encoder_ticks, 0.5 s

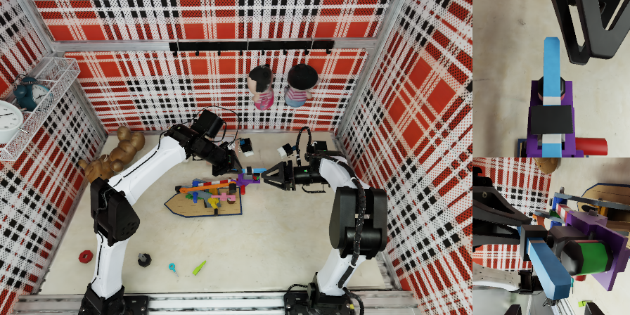R joints -4 100 73 -56 -75 -6, 338 -165 206, 10 96 -27, 18 -28 -94, 40. L joints -37 121 120 -58 30 44, 364 -74 222, 5 -67 -74, -100 -3 -4, 11. Camera -133 -64 879, 64 0 -77, -1 -100 -1
2008,3190,2873,1407,1199,1981,40,1630,3427,3418,1386,2395,2544,11

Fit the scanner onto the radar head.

2008,3190,2873,1407,1199,1981,40,1638,3417,3409,1381,2395,2552,0
